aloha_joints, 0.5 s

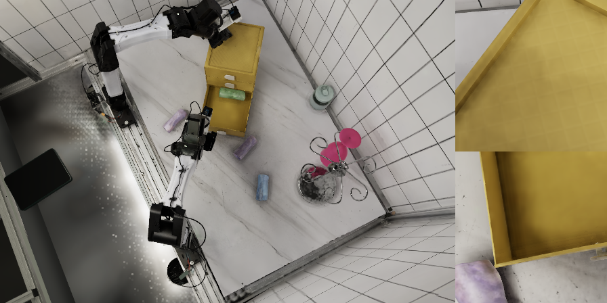R joints 51 92 65 -31 1 11, 248 12 126, 33 41 -85, 68 -73 -9, 70. L joints -5 101 93 -39 0 0, 486 265 236, 69 -6 -73, -8 -100 0, 0. Camera 163 -364 1391, 10 20 -97, 89 -45 0
[-0.090, 1.756, 1.618, -0.676, -0.007, 0.001, 0.00, 0.894, 1.603, 1.128, -0.543, 0.010, 0.184, 0.75]

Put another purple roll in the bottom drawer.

[-0.093, 1.765, 1.618, -0.701, -0.013, 0.002, 0.00, 0.947, 1.632, 1.091, -0.633, -0.099, -0.223, 0.76]
